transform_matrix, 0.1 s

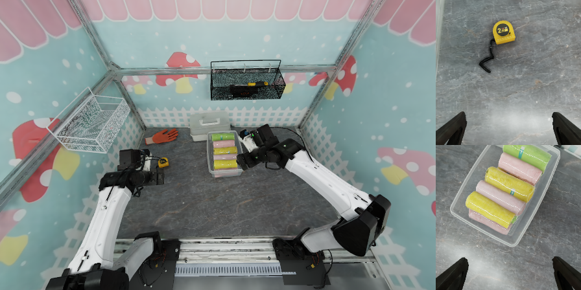R 336 -92 220, 47 30 -83, 54 -84 0, 94. L 262 337 171, 48 3 -87, 8 -100 0, 93. Camera -53 41 797, 62 0 -78, 0 -100 0
right matrix: 0.700 0.538 0.470 0.336 0.449 -0.843 0.296 -0.092 0.555 0.004 -0.832 0.220; gripper: 0.094
left matrix: 0.872 0.076 0.483 0.262 0.068 -0.997 0.034 0.337 0.484 0.003 -0.875 0.171; gripper: 0.093

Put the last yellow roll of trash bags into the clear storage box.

done
